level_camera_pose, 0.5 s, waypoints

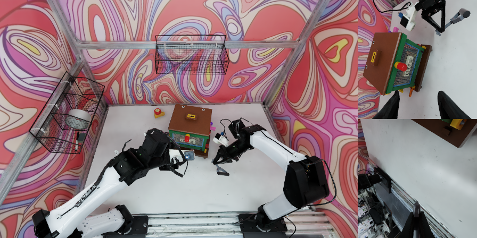R 171 761 355, -65 74 -19, 72 67 17, 8. L -7 626 333, 55 65 52, 12 56 -82, 49. Camera 905, 0 77 63, 100 1 0
R543690339435574481572567517008 L498657333555565552512556418049

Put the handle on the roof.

R537688330429563470566575502000 L508658330553567552481569430050
